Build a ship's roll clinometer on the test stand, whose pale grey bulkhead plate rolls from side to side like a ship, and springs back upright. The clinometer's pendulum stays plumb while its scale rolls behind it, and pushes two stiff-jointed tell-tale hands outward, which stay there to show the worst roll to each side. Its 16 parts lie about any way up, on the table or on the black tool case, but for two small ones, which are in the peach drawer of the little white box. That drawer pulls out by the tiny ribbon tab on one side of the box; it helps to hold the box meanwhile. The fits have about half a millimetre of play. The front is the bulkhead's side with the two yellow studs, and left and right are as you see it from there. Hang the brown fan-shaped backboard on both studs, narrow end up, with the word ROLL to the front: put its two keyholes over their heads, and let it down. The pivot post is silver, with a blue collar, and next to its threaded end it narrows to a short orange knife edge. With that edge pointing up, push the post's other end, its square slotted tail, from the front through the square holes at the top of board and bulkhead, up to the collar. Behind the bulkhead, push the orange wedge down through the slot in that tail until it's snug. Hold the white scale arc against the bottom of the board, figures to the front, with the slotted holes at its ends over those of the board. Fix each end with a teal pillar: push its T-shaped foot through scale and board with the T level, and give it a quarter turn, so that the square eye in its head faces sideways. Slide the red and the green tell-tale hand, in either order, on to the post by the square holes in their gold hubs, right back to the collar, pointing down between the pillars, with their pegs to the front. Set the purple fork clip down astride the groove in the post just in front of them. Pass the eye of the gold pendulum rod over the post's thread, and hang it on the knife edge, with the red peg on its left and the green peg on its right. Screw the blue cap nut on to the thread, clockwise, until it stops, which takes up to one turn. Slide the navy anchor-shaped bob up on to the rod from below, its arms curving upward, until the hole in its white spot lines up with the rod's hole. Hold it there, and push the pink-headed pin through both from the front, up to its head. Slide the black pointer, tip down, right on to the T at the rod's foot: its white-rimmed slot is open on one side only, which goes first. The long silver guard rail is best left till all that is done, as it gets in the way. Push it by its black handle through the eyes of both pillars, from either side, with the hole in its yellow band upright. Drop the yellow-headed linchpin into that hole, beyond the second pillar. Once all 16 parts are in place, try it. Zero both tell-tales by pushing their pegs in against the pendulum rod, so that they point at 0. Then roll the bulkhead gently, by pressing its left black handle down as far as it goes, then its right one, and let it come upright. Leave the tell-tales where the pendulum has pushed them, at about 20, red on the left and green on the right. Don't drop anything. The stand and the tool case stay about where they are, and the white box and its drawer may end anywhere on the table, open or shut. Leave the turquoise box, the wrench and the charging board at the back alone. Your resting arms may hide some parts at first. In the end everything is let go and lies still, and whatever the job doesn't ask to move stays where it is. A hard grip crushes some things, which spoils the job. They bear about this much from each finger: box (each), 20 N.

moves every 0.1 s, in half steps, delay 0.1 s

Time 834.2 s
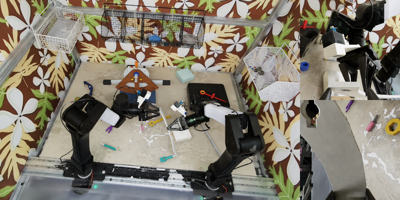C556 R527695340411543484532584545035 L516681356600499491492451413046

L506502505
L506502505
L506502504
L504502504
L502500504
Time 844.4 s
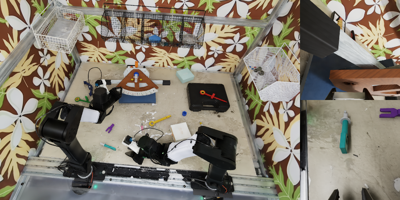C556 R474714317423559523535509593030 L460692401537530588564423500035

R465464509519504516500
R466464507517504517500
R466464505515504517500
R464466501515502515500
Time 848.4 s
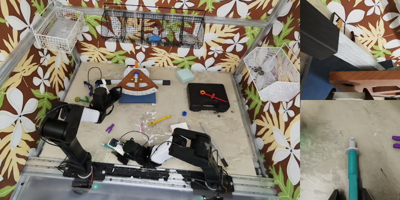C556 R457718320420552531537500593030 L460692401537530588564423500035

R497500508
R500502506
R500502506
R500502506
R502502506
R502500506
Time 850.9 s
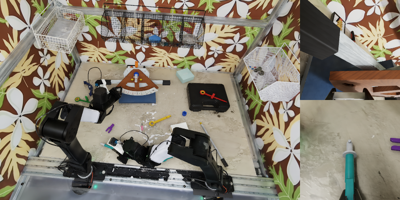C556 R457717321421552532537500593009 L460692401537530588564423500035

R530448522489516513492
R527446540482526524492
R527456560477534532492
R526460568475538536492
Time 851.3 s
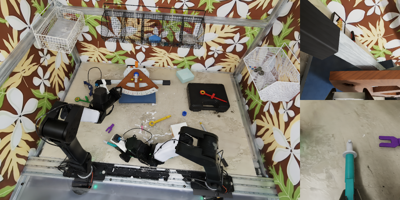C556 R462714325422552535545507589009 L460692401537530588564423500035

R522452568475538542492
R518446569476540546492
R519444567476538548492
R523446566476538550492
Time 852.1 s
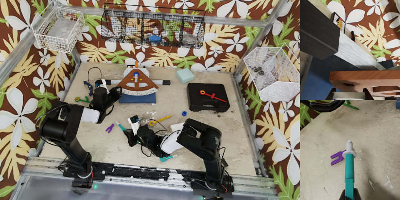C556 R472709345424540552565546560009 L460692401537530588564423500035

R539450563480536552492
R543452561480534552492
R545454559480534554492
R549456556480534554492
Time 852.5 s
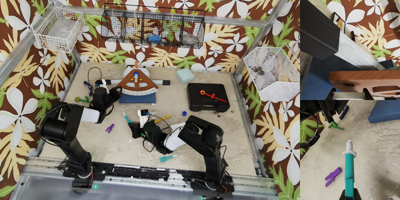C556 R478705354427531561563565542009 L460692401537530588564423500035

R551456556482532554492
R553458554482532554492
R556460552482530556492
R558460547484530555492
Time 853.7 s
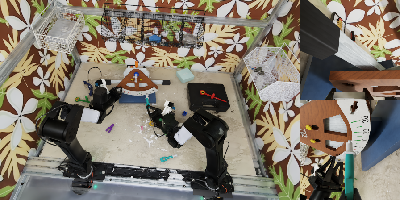C556 R502695375443508582518598503009 L460692401537530588564423500035

R539478515498512530492
R531482514500510526492
R523486514502508520492
R519492514501506518492
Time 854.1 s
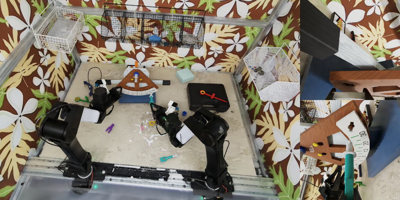C556 R506694377447504585507600500009 L460692401537530588564423500035

R517492517501506516492
R513486513503504514492
R507484513507502511492
R501484514509502511492
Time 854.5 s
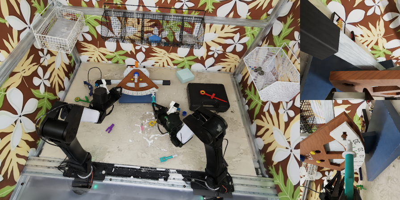C556 R509695379449505586504600497009 L460692401537530588564423500035

R501486512509502509492
R501484508507500509492
R502478504507500507492
R502476504509500507492
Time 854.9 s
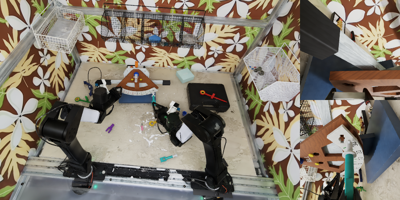C556 R509697380449504586504600497009 L460692401537530588564423500035

R500476504509500507492
R500476504509500507492
R500480504507500507492
R500486502504500506492
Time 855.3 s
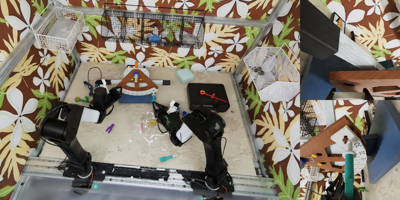C556 R509694381449501586501600499009 L460692401537530588564423500035

R500494500
hold
hold
R500506500
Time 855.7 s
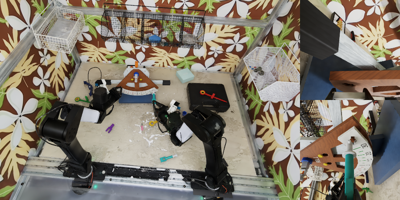C556 R509693381449499586499600501009 L460692401537530588564423500035

R500506500
hold
hold
hold
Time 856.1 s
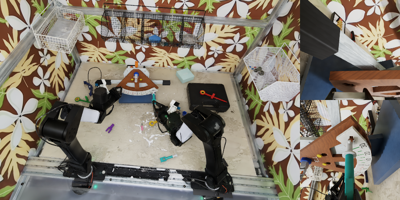C556 R509693381449499586500600501009 L460692401537530588563423500035

hold
L498500502
L498500504498500498490
L497500508
L495500512
L495500514
L499496514
L501492514
L501488514
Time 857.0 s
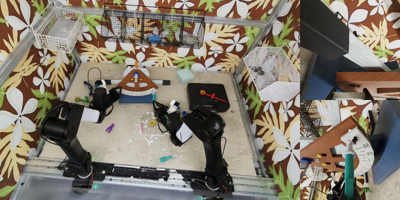C556 R509693381449499586500600501009 L459694402536532588564423502035

L501490512
L501490510
L503490510
L503492508
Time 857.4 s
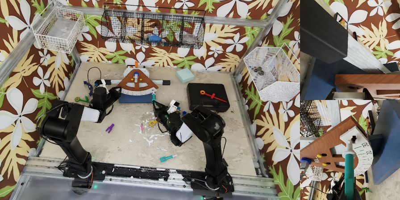C556 R509693381449499586500600501009 L459693402536531588563423501035

L502496504
L502498504
L500496504
L500496504
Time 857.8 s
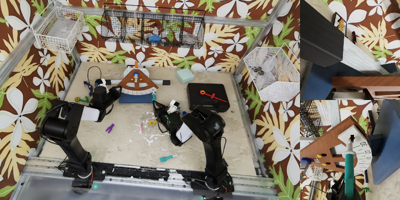C556 R509693381449499586500600501009 L459693403537532587563423501035

L498494504
L498494504
L498494504
L498494504
L498494504
L498494504
L500494504502498498490
L500494506
L501494508502498496490
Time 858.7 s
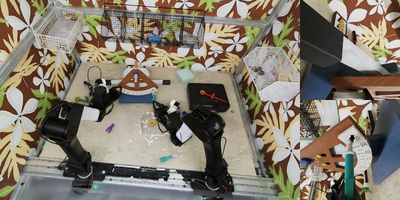C556 R509694381449500586500600500009 L459693403537532587563422502035

L503494510
L503494510
L501492510
L501490510506498498490
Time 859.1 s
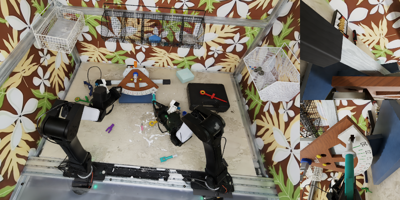C556 R509694381449500586500600500009 L460694402538533587562422503035

L501488510506498498490
L499488510506498498490
L499486510506498500490
L499486510506498500490
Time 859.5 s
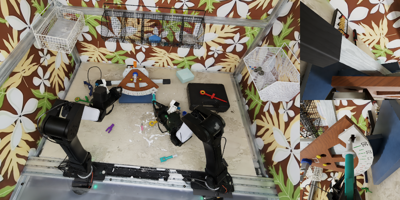C556 R509694381449500586500600500009 L460695402538533586562421503035

L499486510506498500490
L499486510506498500490
L499486510506498500490
L499486510506498500490
L499486510506498500490
L499486510506498500490
L500484506506498500490
L504484504506496502490
L502484500506494502490
L500482494506492504490
L498482494506490504490
L497482492504490506490
L497484492506494504490
L497484492506496502490
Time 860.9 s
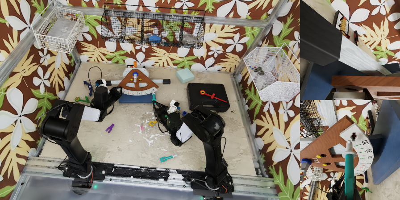C556 R509694381449500586500600500009 L460694402535533588563422505035

L498484494506496502490
L497486492504496502490
L498486494504496502490
L498488494
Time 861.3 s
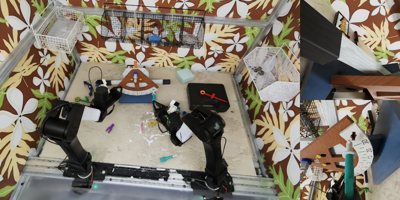C556 R509694381449500586500600500009 L460693402535533588563423504035

L494494495
L494500495
L494506495
L496508494
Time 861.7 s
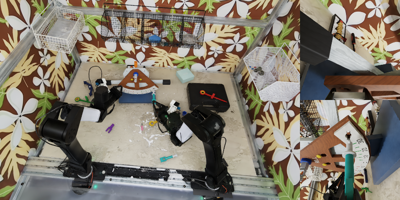C556 R509694381449500586500600500009 L460691402534531589564423503035

L498508496
L498506496
L500506498
L500504498
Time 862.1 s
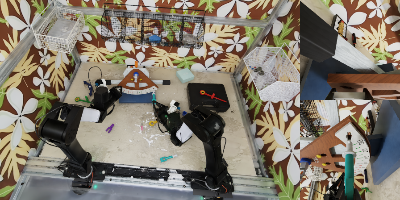C556 R509694381449500586500600500009 L460692402533532589564423504035

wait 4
R500498502
R500498504500500498492
R499498510
R499498516498498496492
R499496512
R499498508
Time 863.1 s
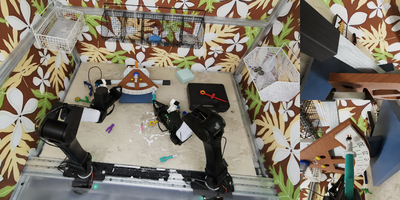C556 R509694383449501586501600499009 L460692402533532589564423504035

R496496504
R496492502
R496490502
R498490500
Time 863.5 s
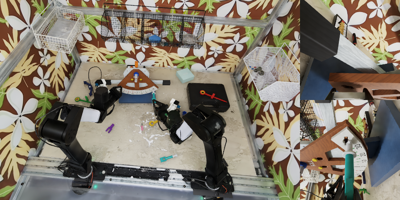C556 R509695383449502586502600498009 L460692402533532589564423504035

R498490500
R498490500
R498490500
R500490500
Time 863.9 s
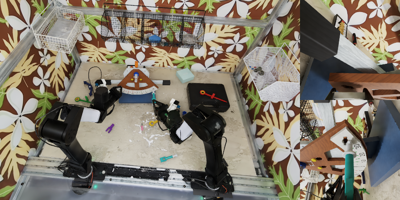C556 R509695383449503586502600498009 L460692402533532589564423504035

R500490500
R500490500
R500490500
R500490500
R500492500
R500492500
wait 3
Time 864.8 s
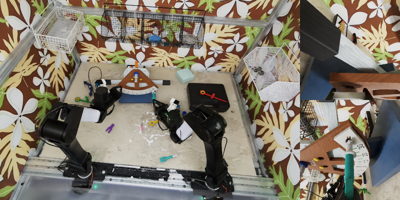C556 R509694383449502586502600499009 L460692402533532589564423504035

hold
hold
R500498502500500502492
hold
R500496502502500504492
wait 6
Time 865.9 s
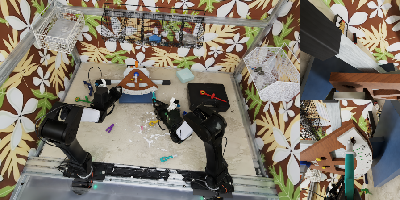C556 R509692384449500586500600501009 L460692401533532589564423504035

R500506500
R500510502
R500512504
R498512506
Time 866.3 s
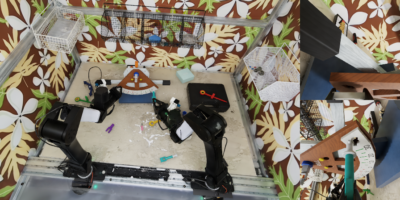C556 R509692384449498586500600502009 L460692401533532589564423504035

R499512508
R501510510
R501510510
R503508510
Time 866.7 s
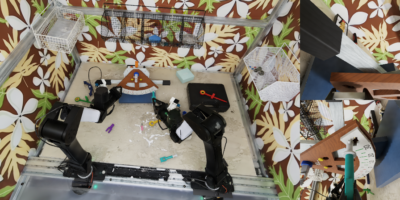C556 R508692384448498585499600501009 L460692401533532589564423504035

R503508510
R503508510
R503508510
R503508510
R503508510
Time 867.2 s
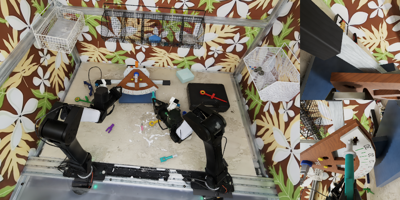C556 R508692384447498585499600501009 L460692401533532589564423504035

R501508510
R503508510
R503506510
R503506510
R503506510
R503506510
R503506510
R503506510
R503506510
R500506506 L496498502
R498506502 L494496502502500498490
R498504498 L494496502
R499504492 L496494502
R499506490 L496496502
R501508488 L496496502
R503510490 L496496502
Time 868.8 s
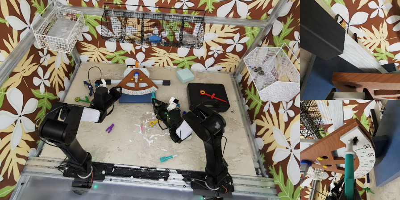C556 R508692384447499585499600501009 L459692401533532589564423504035

R505512490 L496496500
R503510490 L498496500
R503512490
R503512492
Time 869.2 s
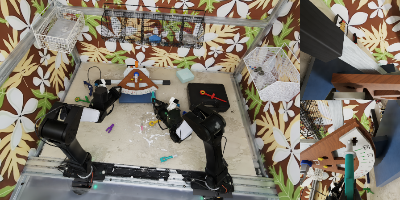C556 R508692384447498585499600502009 L459692402533532589563423504035

R505512492
R505512492
R503512492
R499506492
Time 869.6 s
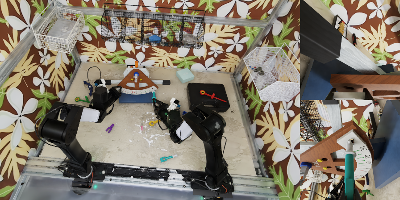C556 R509693384450500587500600500009 L459692402534531589563422503035

R496502494
R496500496
R496498496 L498504500
R496498498 L498504500
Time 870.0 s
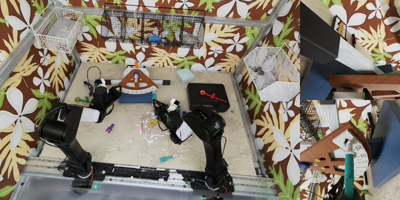C556 R509694383449500586500600500009 L459691402534531589563422503035

L498504500
L500504500
L500504500
L502506498
L506506498498500498490
L508506497
L508508497
L506508500
L504508500
L504506500
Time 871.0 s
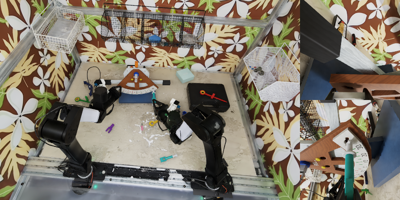C556 R509694383449500586500600500009 L459692402534531589562422504035

L504506500
L504506500
L504506500
L504506500
L504506502
L502506502
L502506502
L500506502
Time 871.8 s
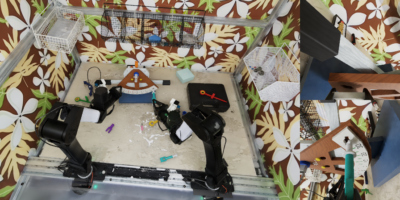C556 R509694383449500586500600500009 L460692401534531589562422504035

L500504500
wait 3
R502500502
R504498506
R505498508
R501496508498500500492
